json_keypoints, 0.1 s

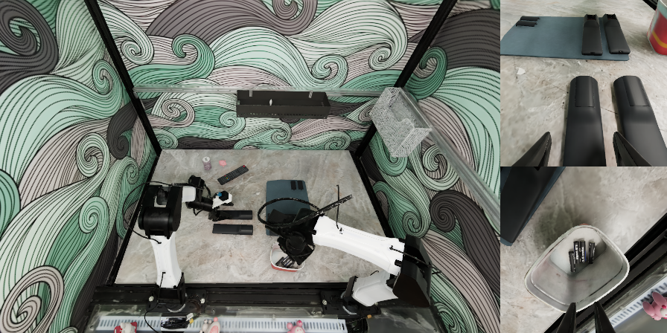R 130 -92 128, 1 -3 -100, -77 -64 1, 18. L 343 140 39, 0 -88 -47, -100 -1 1, 57. Camera -119 64 901, 64 -1 -77, 1 -100 2
{"right": {"points": [128.9, -88.7, 248.1, 144.6, -79.9, 127.9, 115.2, -104.5, 128.4]}, "left": {"points": [342.4, 245.9, 95.4, 304.4, 139.6, 39.3, 381.5, 140.3, 38.8]}}

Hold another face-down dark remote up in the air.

{"right": {"points": [129.0, -88.6, 248.1, 144.4, -80.1, 127.9, 115.3, -104.4, 128.4]}, "left": {"points": [340.1, 245.3, 79.7, 302.2, 139.6, 22.4, 379.4, 140.2, 22.3]}}
